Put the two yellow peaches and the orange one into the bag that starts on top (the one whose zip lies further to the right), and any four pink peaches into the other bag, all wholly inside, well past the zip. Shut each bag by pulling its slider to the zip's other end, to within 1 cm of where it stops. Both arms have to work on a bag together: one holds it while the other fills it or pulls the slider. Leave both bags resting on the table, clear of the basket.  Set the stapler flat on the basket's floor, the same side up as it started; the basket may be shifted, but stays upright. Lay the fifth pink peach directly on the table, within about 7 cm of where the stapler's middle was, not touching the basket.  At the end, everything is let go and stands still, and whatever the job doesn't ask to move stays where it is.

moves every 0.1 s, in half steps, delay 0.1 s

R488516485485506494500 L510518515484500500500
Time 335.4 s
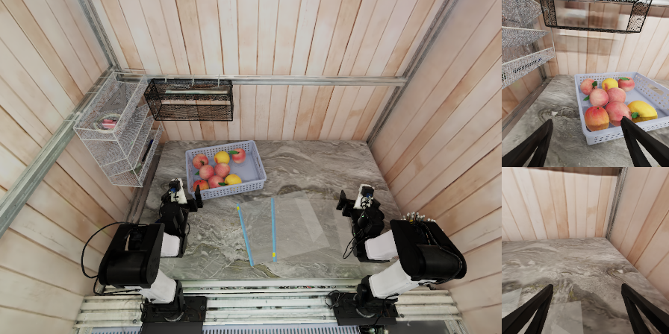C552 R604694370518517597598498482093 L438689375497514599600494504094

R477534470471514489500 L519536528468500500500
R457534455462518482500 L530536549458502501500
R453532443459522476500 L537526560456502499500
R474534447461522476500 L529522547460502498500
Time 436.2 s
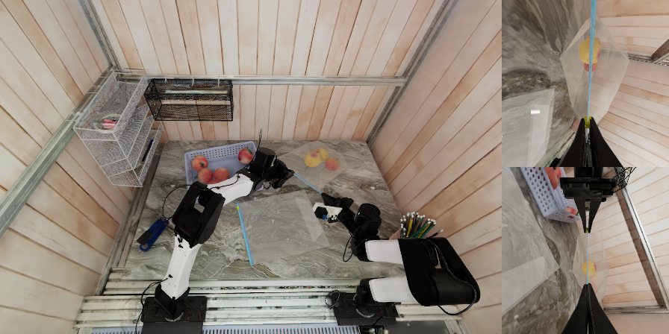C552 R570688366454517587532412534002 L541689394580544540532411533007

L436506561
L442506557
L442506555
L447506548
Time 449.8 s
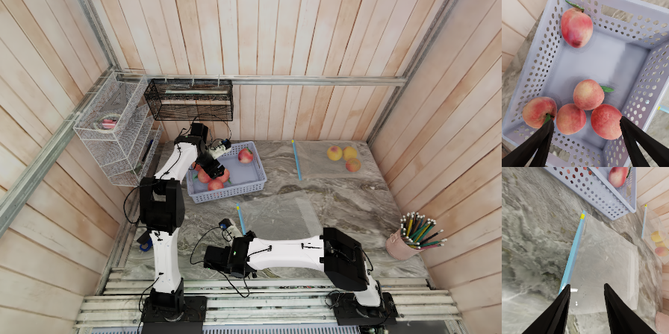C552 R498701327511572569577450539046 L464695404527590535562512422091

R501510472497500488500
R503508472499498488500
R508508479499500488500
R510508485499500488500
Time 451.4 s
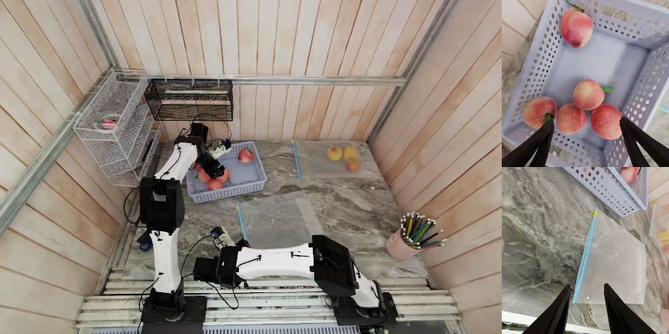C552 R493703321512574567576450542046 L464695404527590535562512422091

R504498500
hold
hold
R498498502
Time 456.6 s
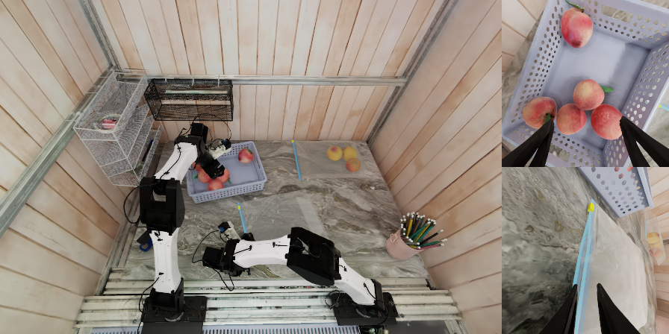C552 R499719337523563574570436532028 L464695404527590535562512422091

hold
R500498500
R500494498
R504498500
R510502501
R510504501
R506504501
hold
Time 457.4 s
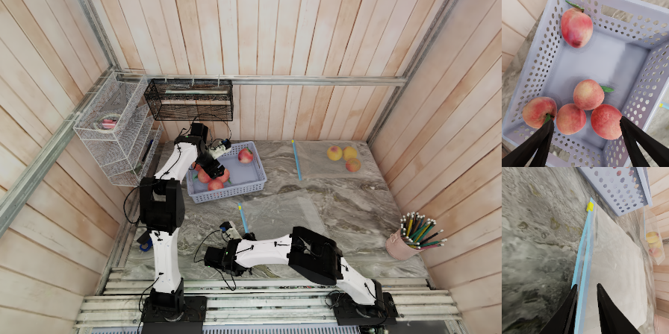C552 R501719337524563574570436532028 L464695404527590535562512422091

hold
hold
R500500500500500500473
R500500500500500500473
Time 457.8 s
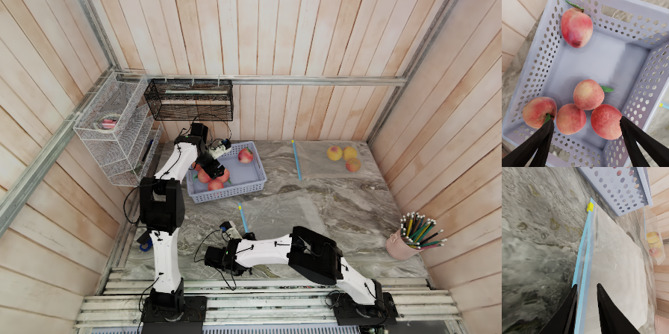C552 R501719337523563574570436532012 L464695404527590535562512422091

R500500500500500500489
hold
hold
hold
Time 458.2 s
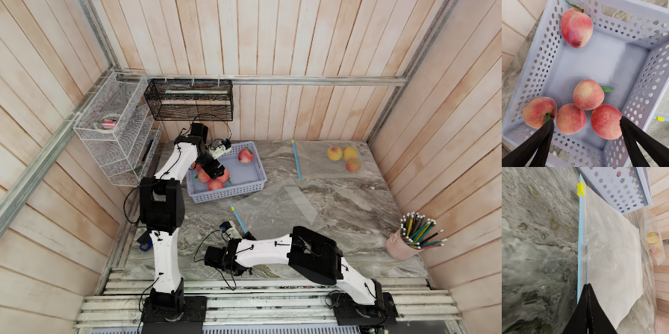C552 R501719337523563574570436533001 L464695404527590535562512422091

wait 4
R510474497495498507499 L502522502491496505500
R518446496489498511499 L502546504483492512500
R520428496486496516499 L500562502478490517500
R516414498486496522499 L504576496474492515500
R522422498486496520499 L505574493475494511500
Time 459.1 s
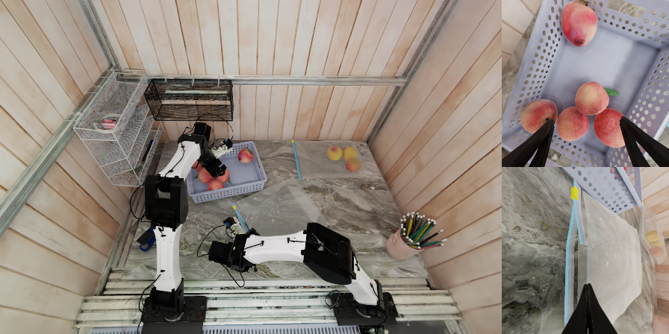C552 R504708337517568572575444535001 L465701406522593530562510422091

R524436495486496516499 L506564497481496508500
R532442496486494516499 L504558498485496506500
R542444497484494518499 L506556497485496506500
R542452497486494516499 L506550497487496506500
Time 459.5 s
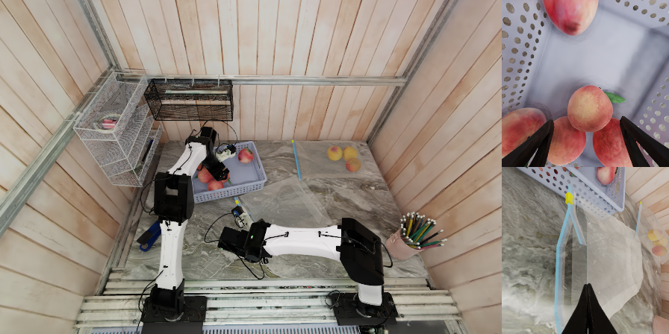C552 R511696337510573568579453539001 L467710408520595524562506422091

R544456501486492520499 L506548499487496506500
R548466501486492518499 L506544497489496505500
R556476500486492516499 L504542498489496505500
R556472500486492518499 L501532492491496505493
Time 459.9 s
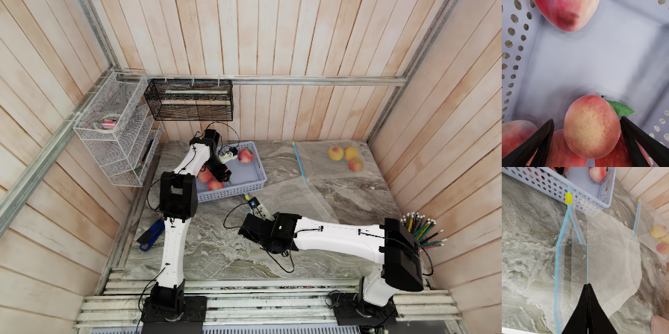C552 R522687337502577563583463541001 L468715410520596521562504422091

R556474500486490520499 L499522490492498505493
R558474498486488520499 L497514488492498503486
R558472500486490520499 L497512488492498503486
R556472500484492520500 L497512488494498503486
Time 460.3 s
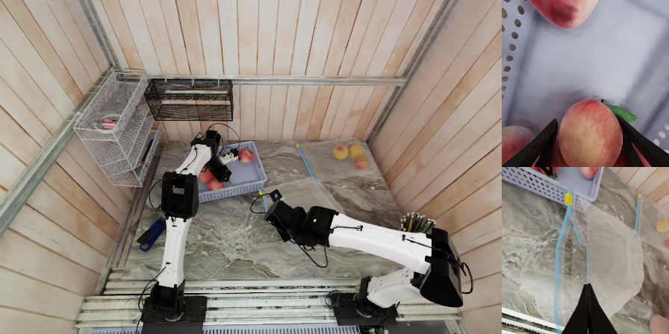C552 R535681338494580559587475543001 L468717410519596520562504422073

R552476498484492518499 L497514488494498503486
R532490494487490511500 L497514488494498503486
R515488488485492514499 L497514488494498503486
R503484488486496516500 L499514488494498503486
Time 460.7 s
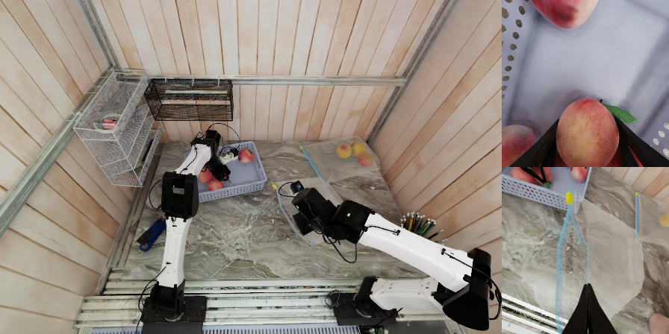C552 R544676338486582556589485544001 L468717410519596520562504422069

R501480492486500518499 L499512490494498503493
R489470495492500517500 L499510492496498502493
R478464498496498517500 L499508494496498500493
R470466501498498516500 L500508496
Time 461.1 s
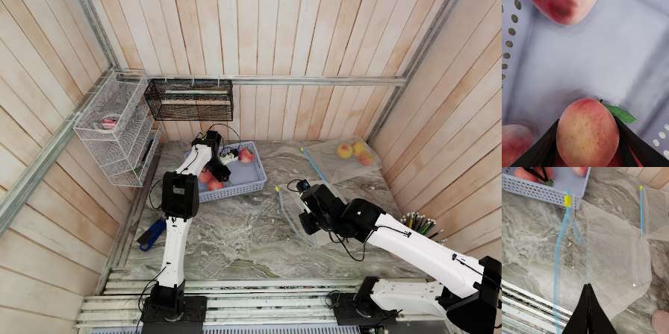C552 R546674337483584552590492543001 L468717409518596520563504423069

R470470503498498514500 L500506496
R470470503500500514500 L500506496
R470472503500500514499 L500506496
R468472506500500514499 L500506496
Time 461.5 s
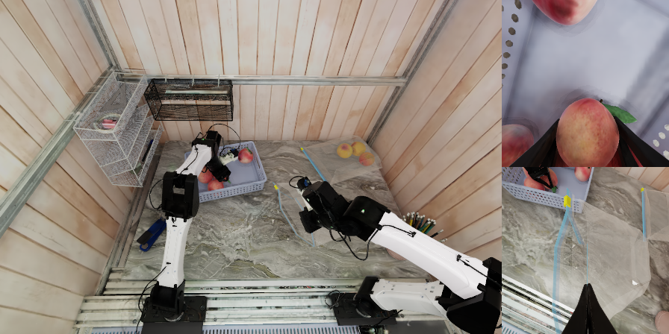C552 R545671337480583552590495543001 L468717409518596520563504423069

R470476505499498512500 L500506496
R473480507499498510500 L500506496
R474486505499498508500 L500506496
R476490505499498508500 L500506496
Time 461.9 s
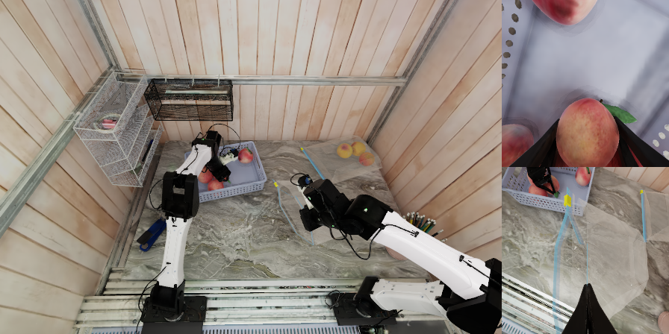C552 R544669337478583552591497542001 L468717409518596520564504423069

R477492507499498506500 L500506496
R477490507501498506500 L500506496
R479492506501498506500 L500506496
R484496504 L500506496
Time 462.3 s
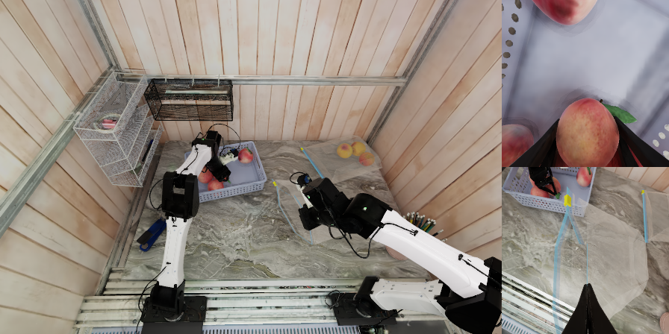C552 R543668337477583551591499543001 L468717409518596520564504423069

R491496505 L500506496
R492496505 L500506496
R494496505 L500506496
R496496502 L500506496
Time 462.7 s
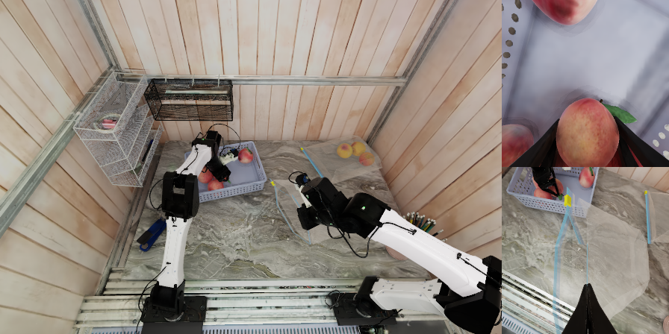C552 R541668337475582551590500543001 L468717409518596520564504423069

L500506496
L500506496
L500506496
L500506496
L500506496
L504462502513502494490
L509418505529504489490
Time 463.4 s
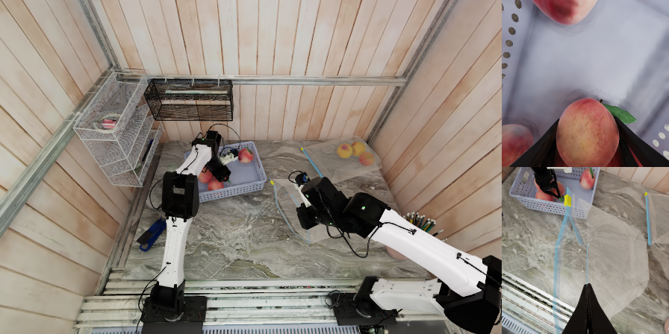C552 R541667338475582552590501543001 L468717409518596520564504423069

L518376496530508477490
L525334493530510464490
L525340511531510468490
L542332495534510464490
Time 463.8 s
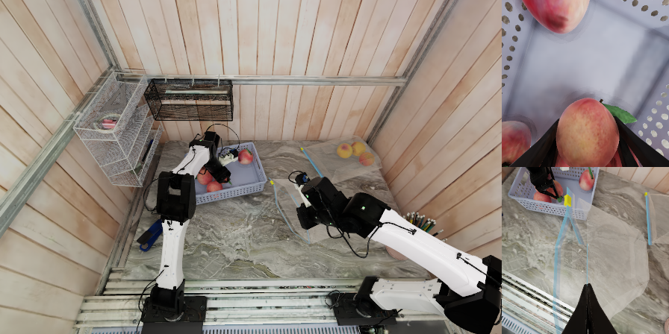C552 R541667338475582552590501543001 L471709405527594522562500422069

L556334476536512460490
L550360480532510466490
L563350473538510462490
L581346465540510459490
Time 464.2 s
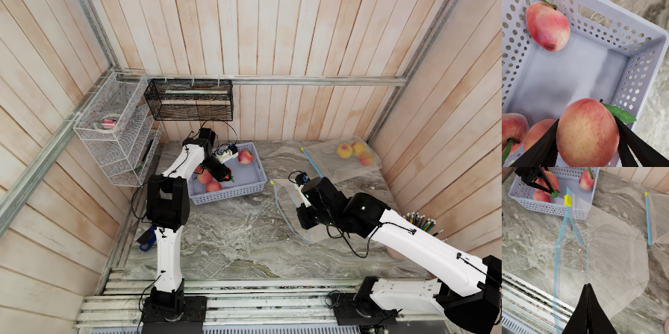C552 R541667338475582552590501543001 L475698398539589524560495421069

L569368470534510466490
L579354467538512462490
L582348461539510457490
L562370465534508464490
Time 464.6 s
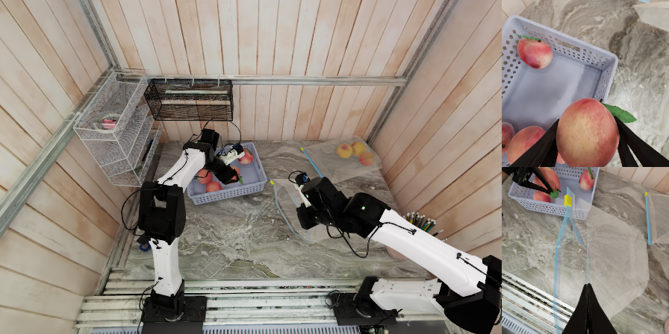C552 R541667338475582552590501543001 L485690388551582525557489418069

L572356460538510460490
L580346457539510455490
L562368465536508462490
L562366465536508462490
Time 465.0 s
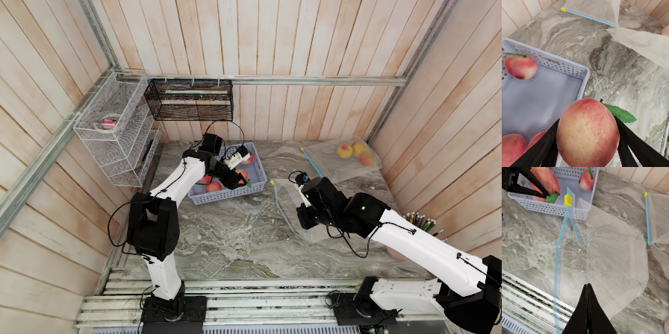C552 R541667338475582552590500543001 L494681377562574525553485416069

L557370469538508462490
L558374459536508462490
L549380470534508466490
L553376466536508464490
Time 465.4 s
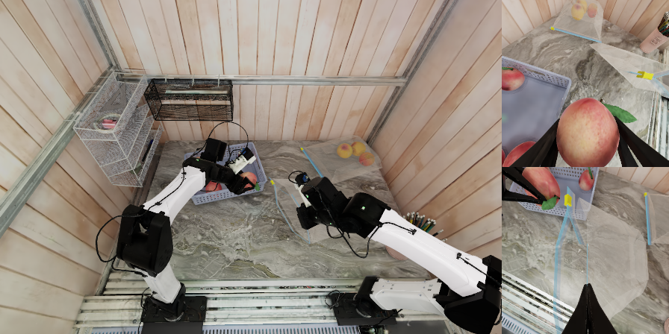C552 R541667338475582552590500543001 L502675370570566526549482415069

L552378460538508462490
L556378445538508460490
L548378458536508464490
L542378465536506464490
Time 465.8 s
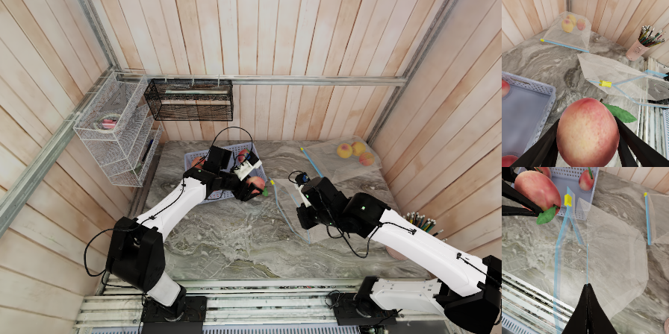C552 R541667338475582552590500543001 L509671361577558526545480413069

L537388468534506466490
L534400462533506468490
L532400464533508470490
L527398473533506472490
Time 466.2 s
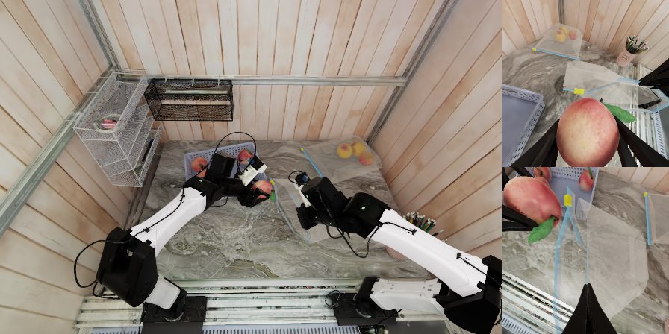C552 R541667338475582552590500543001 L513668355581552526542478412069

L520398480533504474490
L518402482533504474490
L513408489532502476490
L507414491532502480490
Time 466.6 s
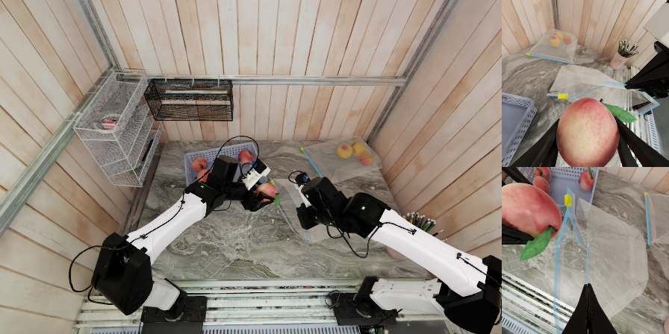C552 R541668338475582552590500543001 L516666351584549525539477411069

L505418491530504483490
L505422487530504483490
L504426485530506485490
L503426488528504485490
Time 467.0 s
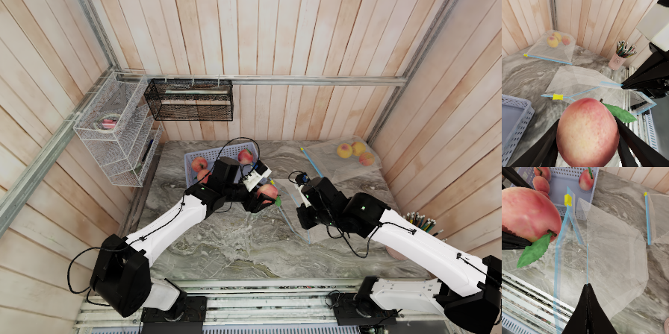C552 R541668338475582552590500543001 L517666350584549524538477411069

L503422494530504483490
L502420498530502483490
L502420498530502483490
L502420498530502483490
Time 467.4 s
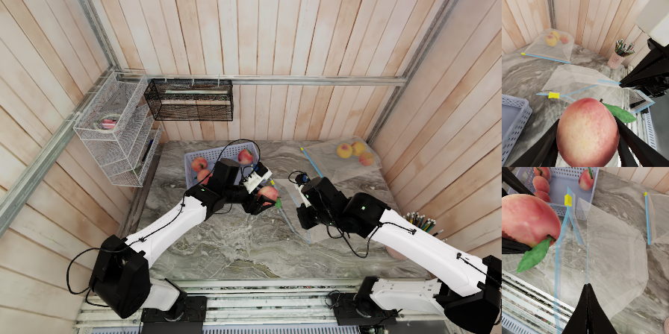C552 R541668338475582552590500543001 L517666349584549523538477410069

L502418498530502483490
L502424500528502485490
L502442504523502487490
L505466506515502492490
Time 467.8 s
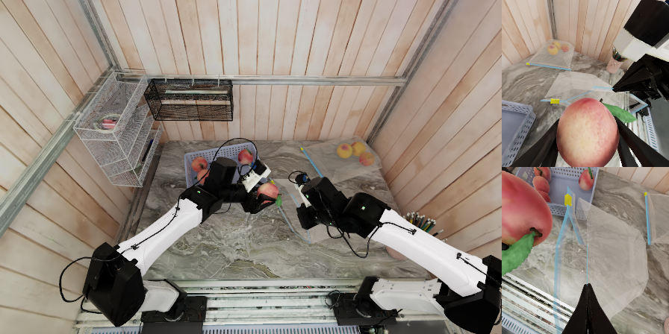C552 R541668338475582552590500543001 L516658348587542527537483408069

L505484506510502497490
L502492504
L502494502
hold
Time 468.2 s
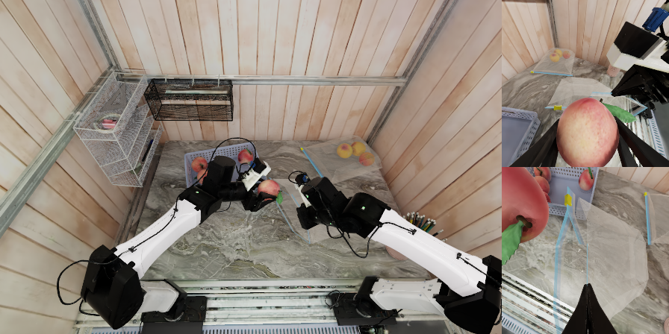C552 R541668338475582552590500543001 L517657349588539528536487408069

hold
L527504489500494500490
L554510476500488502490
L548512479500488502490
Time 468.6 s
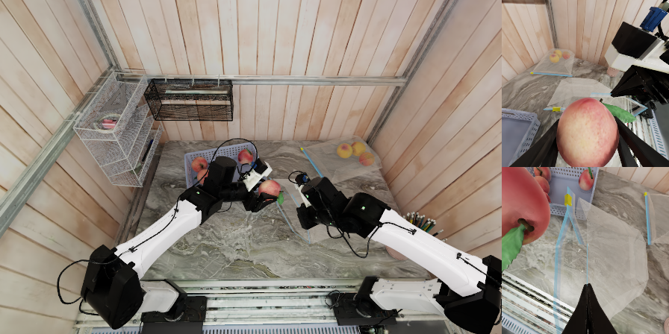C552 R541668338475582552590500543001 L521656346588539528535489407069

L542526479498488502490
L536538482496488500490
L532540484496490500490
L526556485496494500490
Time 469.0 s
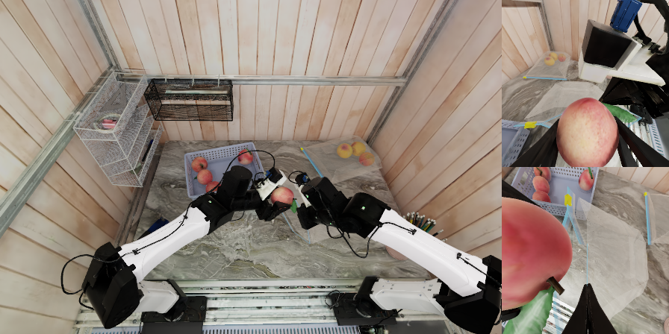C552 R541668338475582552590500543001 L530658339588538528534490406069

L516574500498494500490
L511594505494492505490
L511596505493492507490
L508578503493492507490
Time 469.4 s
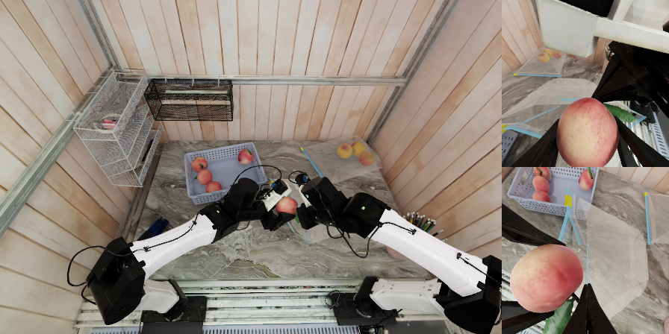C552 R541668338475582552590500543001 L532669338587540527534490407069

L505550506496492502490
L507544507494492505490
L511542507493494507490
L511548505491494509490
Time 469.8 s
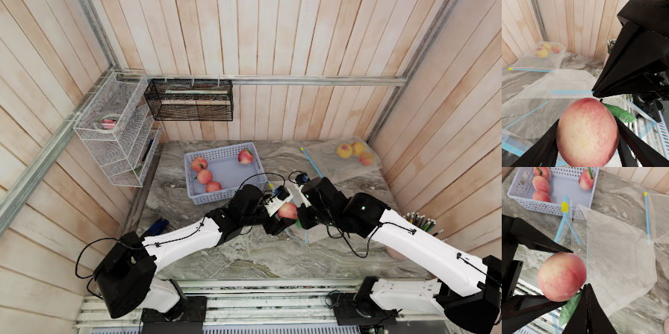C552 R541668338475582552590500543001 L534674338587541528535490407069

L509544505491496509490
L507534507493494507490
L507530507493494507490
L509526507495496507490
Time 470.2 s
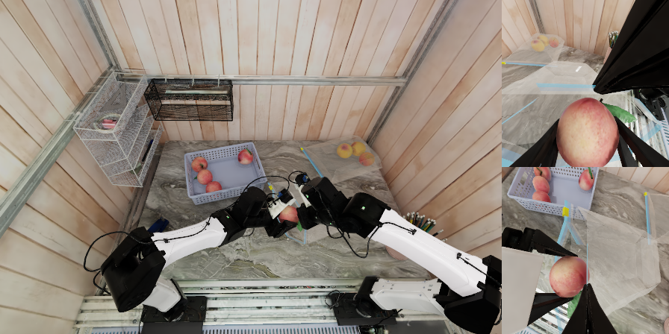C552 R541668338475582552590500543001 L535679337585545526535489407069

L511526507495496507490
L509522509495494507490
L505518508494494505490
L501514508494494505490
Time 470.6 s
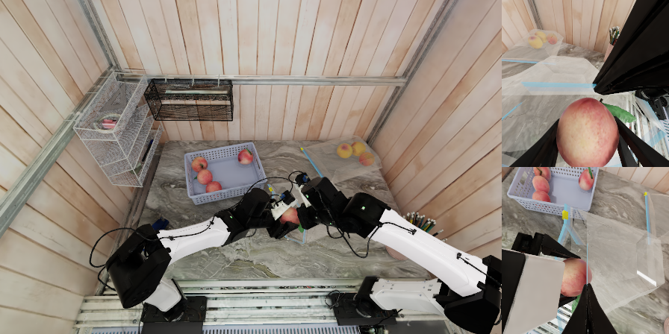C552 R541668338475582552590500543001 L537681337584547526535489407069

L499512508494494503490
L499512508494494503490
L499512508494494503490
L499512506496496502490
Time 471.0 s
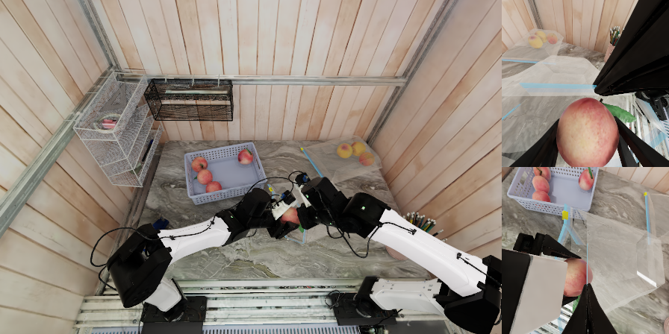C552 R541668338475582552590500543001 L537681338584547526535488407069

L498512504496496504490
L496510502
L498508502
L498506500
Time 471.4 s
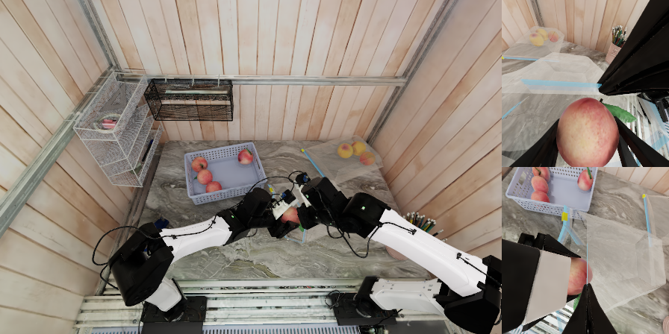C552 R542667338476582552591500542001 L537682338584548527537487408069

L498504498
L498504498
hold
hold
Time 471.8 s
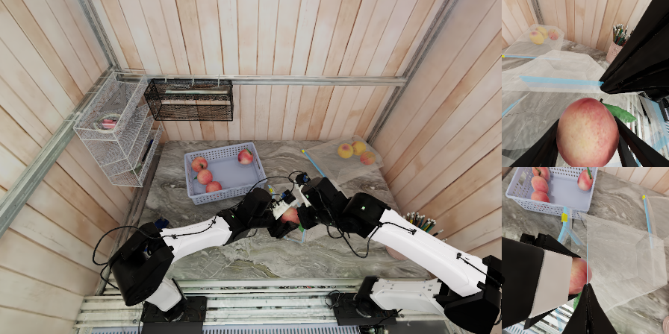C552 R542667338476582552591500542001 L537682338583549527537487408069

hold
hold
hold
hold
L500498500502500498514
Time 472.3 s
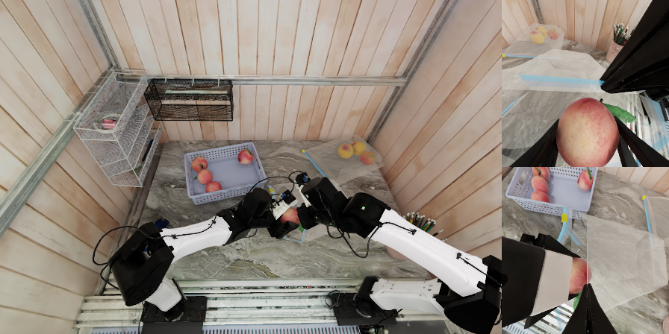C552 R542667338476582552591500542001 L536683338583549527537487408069

L500498500500500498514
L500500502500500498511
L498498504
L498500504
